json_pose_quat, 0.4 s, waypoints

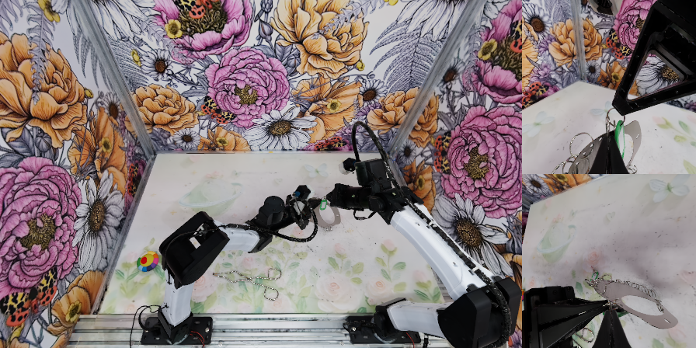R 327 -161 225, 54 43 -73, 11 -89 -44, 1. L 329 -126 191, 46 -89 -4, -89 -46 2, 2. Camera -138 58 886, 65 0 -76, 0 -100 0
{"right": {"position": [0.327, -0.161, 0.225], "rotation": [0.234, -0.930, 0.015, -0.284], "gripper": 0.001}, "left": {"position": [0.329, -0.126, 0.191], "rotation": [0.365, 0.620, -0.371, 0.587], "gripper": 0.002}}

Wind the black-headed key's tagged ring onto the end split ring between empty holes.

{"right": {"position": [0.341, -0.176, 0.231], "rotation": [0.270, -0.902, -0.046, -0.335], "gripper": 0.000}, "left": {"position": [0.332, -0.122, 0.209], "rotation": [0.358, 0.616, -0.358, 0.603], "gripper": 0.000}}
